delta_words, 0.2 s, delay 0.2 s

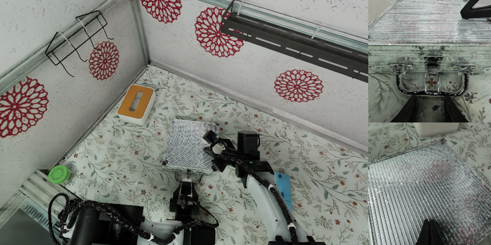R 83 688 263, -64 62 46, 58 -1 81, 0. L 5 750 143, 10 40 91, 99 1 -11, 38. Camera 764, -1 87 49, 100 1 0

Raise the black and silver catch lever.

R right 2 down 15 near 4 tipnear 3 cw 1 tipright 1 L right 2 tipaway 0 close 1
